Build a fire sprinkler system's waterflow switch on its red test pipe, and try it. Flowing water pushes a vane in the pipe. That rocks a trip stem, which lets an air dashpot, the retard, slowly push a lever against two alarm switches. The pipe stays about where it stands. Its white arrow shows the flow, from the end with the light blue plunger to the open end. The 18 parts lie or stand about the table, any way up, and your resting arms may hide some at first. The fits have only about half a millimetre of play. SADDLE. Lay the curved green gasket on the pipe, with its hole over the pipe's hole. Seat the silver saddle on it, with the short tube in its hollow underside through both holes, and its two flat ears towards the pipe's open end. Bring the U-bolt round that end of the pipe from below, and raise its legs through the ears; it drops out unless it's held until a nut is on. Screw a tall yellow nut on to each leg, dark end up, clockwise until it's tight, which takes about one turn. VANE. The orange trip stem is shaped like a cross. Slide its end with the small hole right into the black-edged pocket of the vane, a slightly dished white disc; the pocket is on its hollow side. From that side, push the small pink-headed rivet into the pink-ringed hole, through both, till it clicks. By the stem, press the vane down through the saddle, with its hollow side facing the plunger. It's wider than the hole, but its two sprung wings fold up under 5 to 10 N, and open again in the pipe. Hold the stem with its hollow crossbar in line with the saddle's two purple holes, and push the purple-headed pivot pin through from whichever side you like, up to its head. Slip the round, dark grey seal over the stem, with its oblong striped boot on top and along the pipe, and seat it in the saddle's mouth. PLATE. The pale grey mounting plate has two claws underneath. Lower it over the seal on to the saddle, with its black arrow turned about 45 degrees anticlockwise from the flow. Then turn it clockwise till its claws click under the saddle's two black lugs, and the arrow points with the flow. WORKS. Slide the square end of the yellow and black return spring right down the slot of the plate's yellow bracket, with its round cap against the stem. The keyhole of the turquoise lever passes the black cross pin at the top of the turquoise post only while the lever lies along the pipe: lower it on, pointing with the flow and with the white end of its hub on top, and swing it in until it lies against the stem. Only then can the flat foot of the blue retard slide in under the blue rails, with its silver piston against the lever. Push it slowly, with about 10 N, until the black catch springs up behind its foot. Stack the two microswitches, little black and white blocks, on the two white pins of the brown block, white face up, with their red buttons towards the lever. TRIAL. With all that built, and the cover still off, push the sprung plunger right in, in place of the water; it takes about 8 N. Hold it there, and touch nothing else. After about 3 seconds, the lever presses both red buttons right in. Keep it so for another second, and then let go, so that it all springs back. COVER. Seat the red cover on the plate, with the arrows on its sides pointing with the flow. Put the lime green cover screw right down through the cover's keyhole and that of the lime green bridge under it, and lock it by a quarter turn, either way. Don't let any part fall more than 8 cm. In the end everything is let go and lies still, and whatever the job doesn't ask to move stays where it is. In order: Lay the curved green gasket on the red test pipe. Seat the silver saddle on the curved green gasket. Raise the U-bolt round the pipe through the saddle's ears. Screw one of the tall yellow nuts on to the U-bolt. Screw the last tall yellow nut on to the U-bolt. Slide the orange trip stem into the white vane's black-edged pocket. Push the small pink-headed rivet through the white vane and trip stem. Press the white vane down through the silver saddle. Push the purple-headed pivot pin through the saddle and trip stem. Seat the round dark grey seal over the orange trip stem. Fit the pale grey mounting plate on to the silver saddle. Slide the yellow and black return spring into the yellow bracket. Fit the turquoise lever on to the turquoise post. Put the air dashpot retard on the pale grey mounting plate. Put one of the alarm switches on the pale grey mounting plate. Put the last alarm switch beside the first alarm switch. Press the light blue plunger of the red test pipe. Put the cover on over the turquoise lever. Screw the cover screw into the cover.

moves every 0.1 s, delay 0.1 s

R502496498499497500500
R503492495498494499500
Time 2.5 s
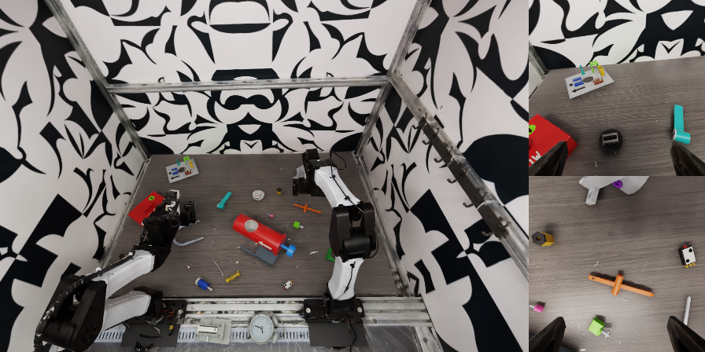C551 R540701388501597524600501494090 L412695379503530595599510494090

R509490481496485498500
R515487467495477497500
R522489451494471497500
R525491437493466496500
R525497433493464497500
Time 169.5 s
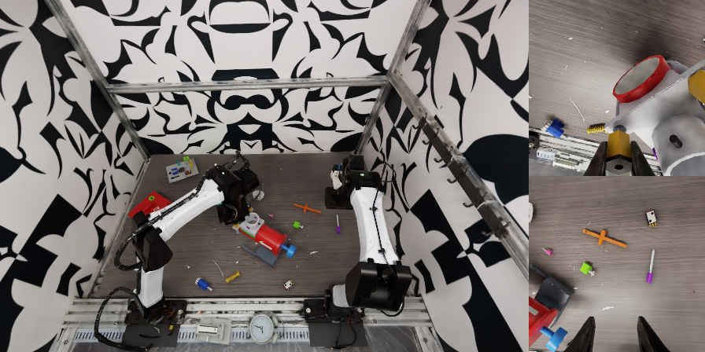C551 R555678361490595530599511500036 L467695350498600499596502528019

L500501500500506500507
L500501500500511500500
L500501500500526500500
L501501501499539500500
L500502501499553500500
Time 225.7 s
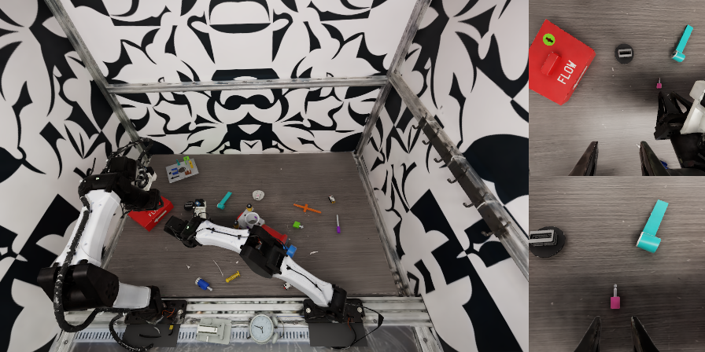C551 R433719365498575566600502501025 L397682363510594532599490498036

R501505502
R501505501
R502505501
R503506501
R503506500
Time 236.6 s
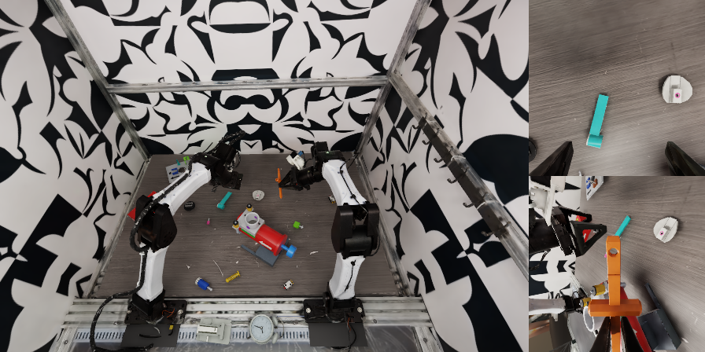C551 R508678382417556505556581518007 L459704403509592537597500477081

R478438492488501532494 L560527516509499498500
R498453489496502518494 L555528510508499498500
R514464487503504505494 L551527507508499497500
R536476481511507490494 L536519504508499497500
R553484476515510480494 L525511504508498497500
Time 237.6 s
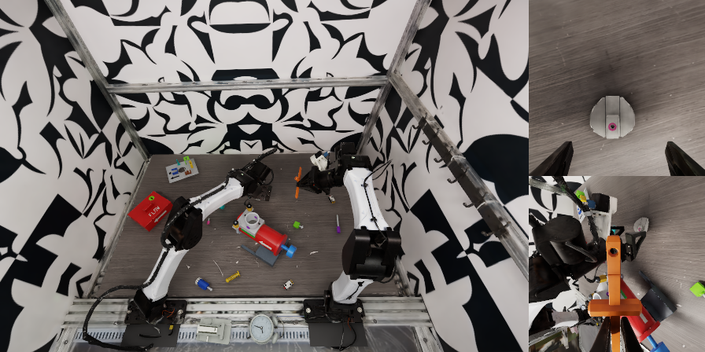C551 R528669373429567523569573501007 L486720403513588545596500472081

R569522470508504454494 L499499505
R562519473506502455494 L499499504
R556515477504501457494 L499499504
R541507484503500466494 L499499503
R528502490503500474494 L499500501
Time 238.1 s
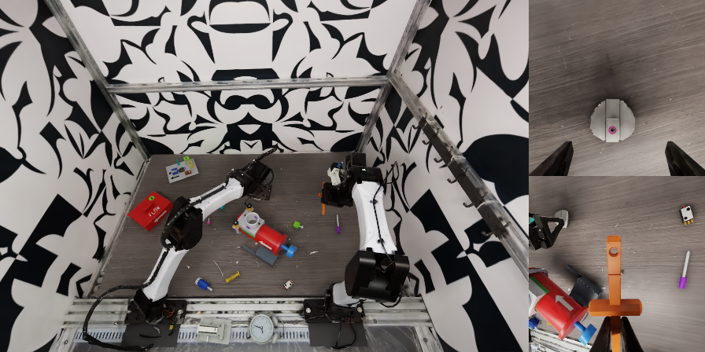C551 R550678363472592527596529498007 L487720404513588546596500474081

R516496494504499483494
R508493495505498490494
R505491496506498495494
R503490497506498497494
R501490497506498498494
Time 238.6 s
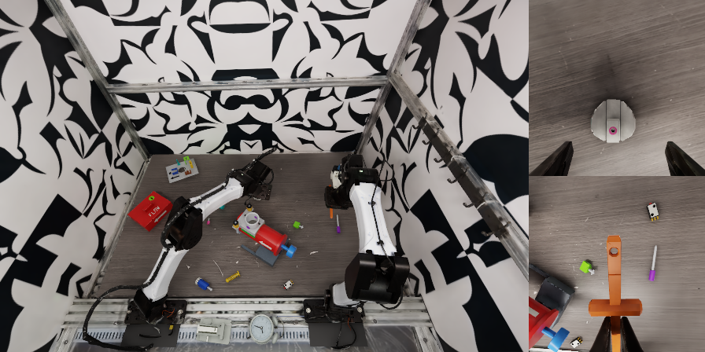C551 R555680362489596525599512497007 L486720404513588547597500474081

R501489498506498498494
R500490499506498499494
R500494501504499499494
R500499502
R500501502
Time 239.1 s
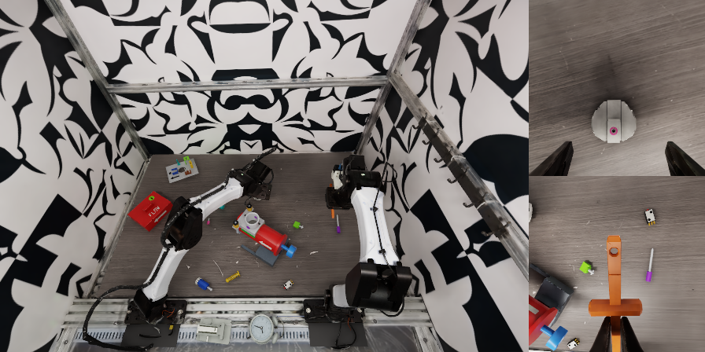C551 R555678361490595530599511499007 L486720404513588547597500474081

R500501502
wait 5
L498506504
L496512508501500500500
L496519511
L497524511
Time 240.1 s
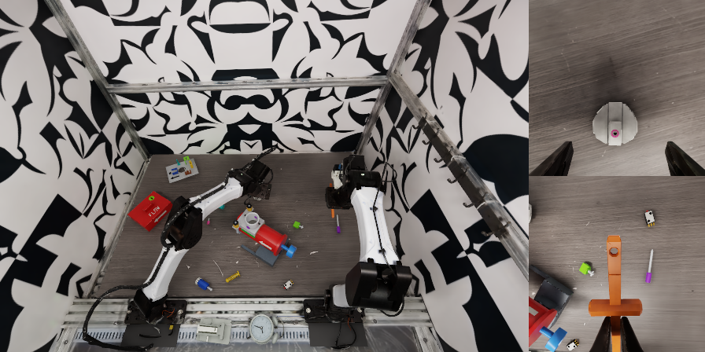C551 R555678361490595530599510499007 L486720406513587548597500475081

L499525507
L501522504
L502517503
L502514503
L502512503
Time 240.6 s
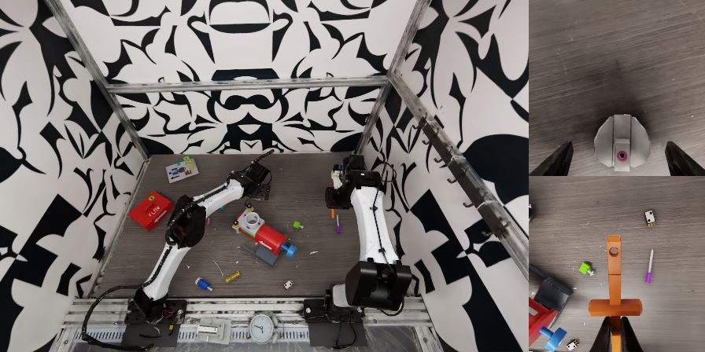C551 R555678361490595530599510499007 L485727409512587548597500476081

L501513502
L502514502
L502514503
L502512502
L502508501
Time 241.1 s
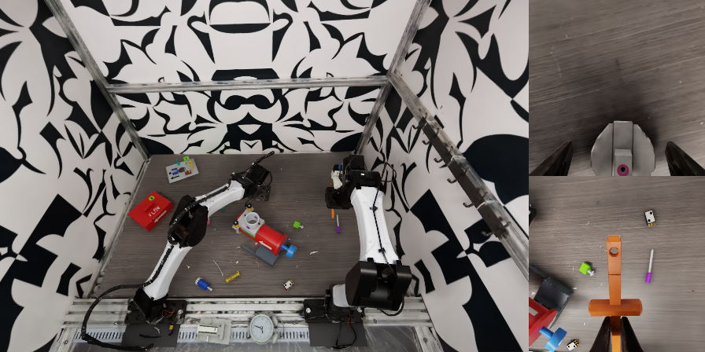C551 R555678361490595530599510499007 L485730410512587548597500476081

L502504501
L502501501501503500500
L502501501501503500500
L502502500
L501503499
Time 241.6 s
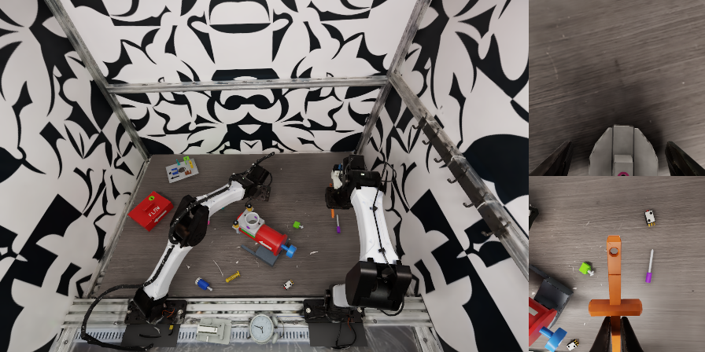C551 R555678361490595530599510499007 L485731410512587548597500476081

L500503498499502500460
L500502498499501500460
L500501499499500499460
L498506496497500501460
L497507495497500501467
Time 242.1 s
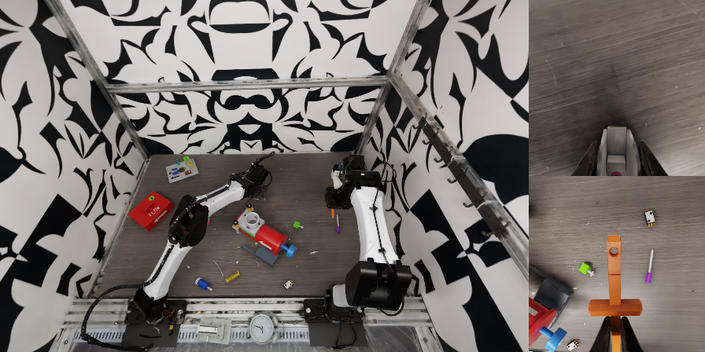C551 R555678361490595530599510499007 L486730411514586550597499474026

L497507495497500502481
L497506495498500502481
L497506496498500502481
L497506496
L497506496
L497506496
L498505497
L498505497
L498505497
L498505497
L498505497
L498505497
L498505497
L498505497
L498505497
L498505497
R498498500500499504494 L498499497
R497495501501499507494 L498493497
R483489505502498516494 L497484497500497495490
R470485509502496524494 L496475498501494489490
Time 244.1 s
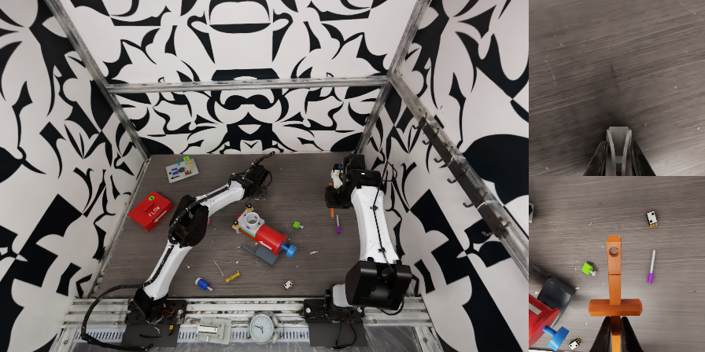C551 R555677362488594530599513500007 L486730411514586550596499474019

R452481514502495532494 L496459499503490478490
R440479517501494538494 L499443503506486468490
R432477518499494541494 L506427509509484459490
R427475519498492542494 L516411517513483452490
R426473521497491542494 L525396524517484447490
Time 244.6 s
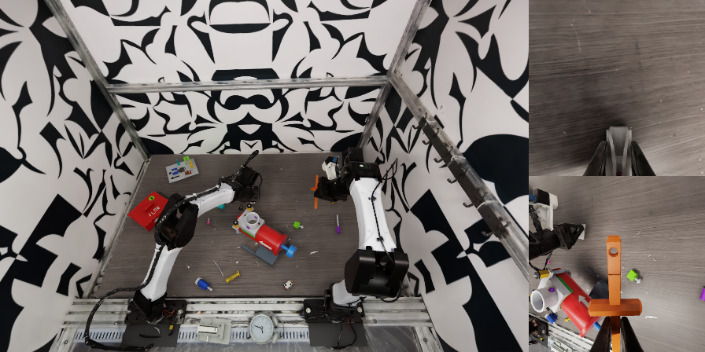C551 R539672368454584529588547504007 L480728405524585546597480488019

R427472522496491542494 L530385527519486444490
R429471522494490542494 L531381526519488443490
R430469521492488542494 L529380524518490442490
R439470519492487540494 L528381521516494442490
R448471515492487538494 L527379518515497442490
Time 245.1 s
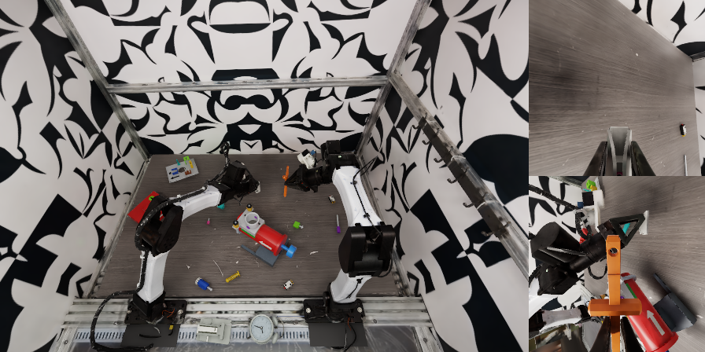C551 R512667377419557515558581506007 L486709409552562558575434504019

R466475508494489530494 L527376516515501442490
R480477504496491524494 L526373511515503441490
R490480501499494517494 L526372507515508442490
R495484499500496512494 L525376503515511443490
R497488499501497508494 L526390498514515447490
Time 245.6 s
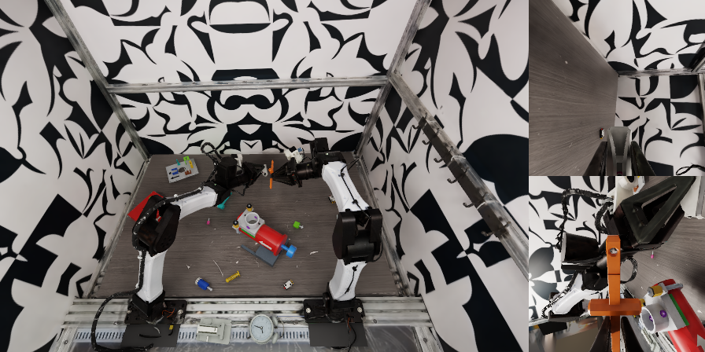C551 R501663380406533503533594502007 L495686415575523562526404505019

R499492499500498506494 L527404495513518452490
R499493499501498505494 L522421491513516461490
R499494499501498505494 L516431488513514469490
R499496499501498504494 L509435486514510477490
R500498499 L504437487515506483490
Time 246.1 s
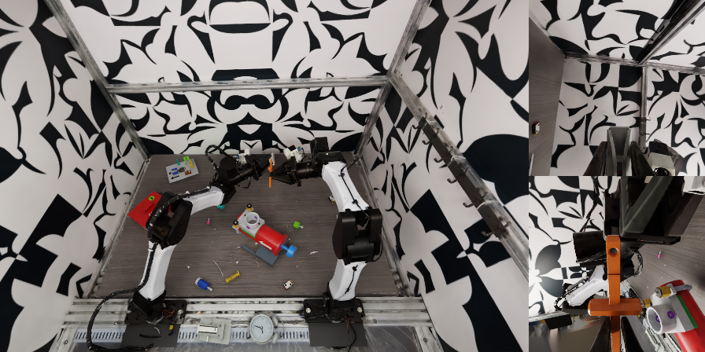C551 R501661380404529502529596503007 L503674417585491552486401505019

R500500500 L501440488514504487490
L501445489514503489490
R500502500 L501447490514502490490
L501447491514502490490
L500452491513501491490
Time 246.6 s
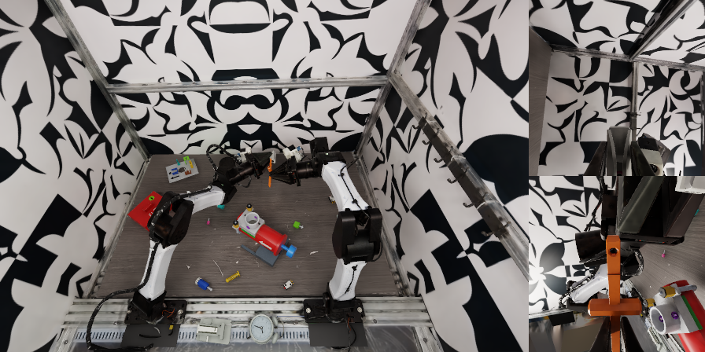C551 R500661380404527501527596503007 L504668416585484550480402503019

L499464491510501493490
L499477492506501496490
L499483494504501497490
L498487496503500498490
L498489498
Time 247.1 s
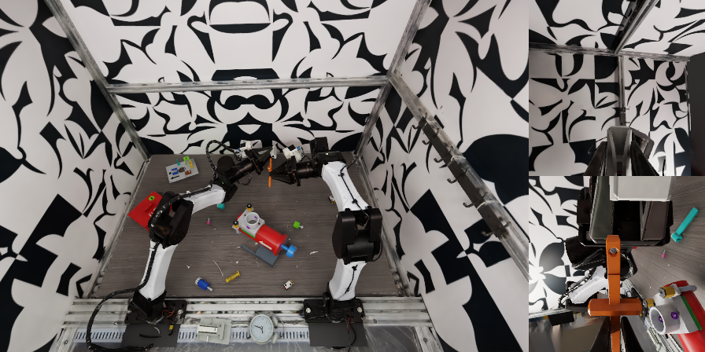C551 R500661380404527501527596504007 L505660415585474547474404495019

L498491498
L499493499
L499496499
hold
L500503501
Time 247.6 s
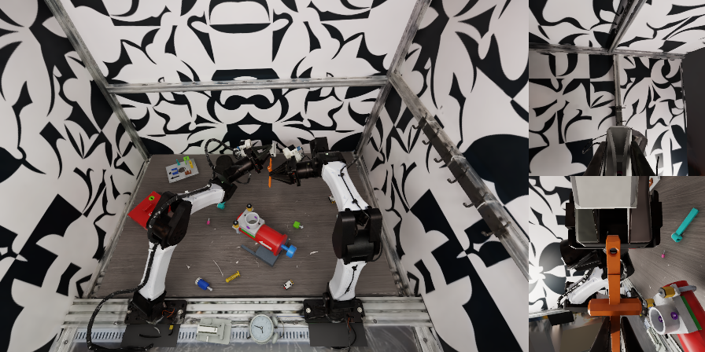C551 R500661380404527501527596504007 L504657414584472546472404493019

L501504502
L501504501
L501504501
L501504501
L500504501
L500504501
L500504501
L499504500499500502490
L498504498499499503490
L497505497499498505490
L496504494500498505490
L495501493500498505490
L496500493501498505490
